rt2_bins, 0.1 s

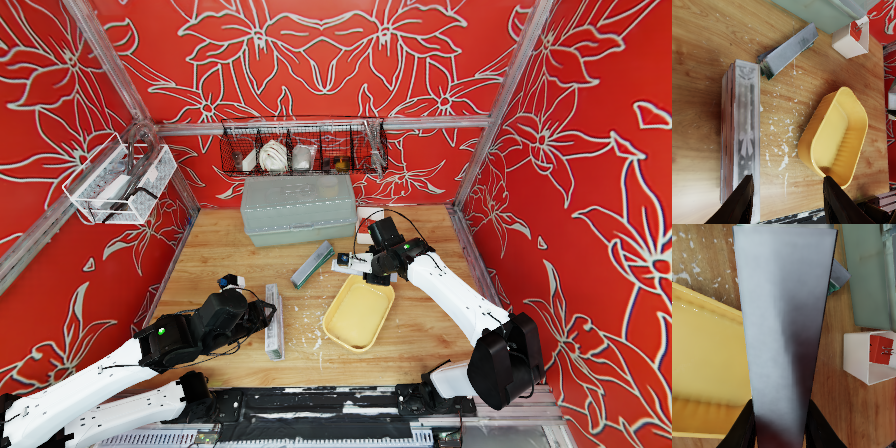R 298 -148 172, 40 30 -87, 92 -16 37, 32. L 170 129 194, 58 -39 -72, 10 -84 53, 48. Camera -134 -63 859, 67 0 -74, -3 -100 -3

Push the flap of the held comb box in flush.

0 129 133 132 133 118 137 183 129 126 131 116 128 127 157
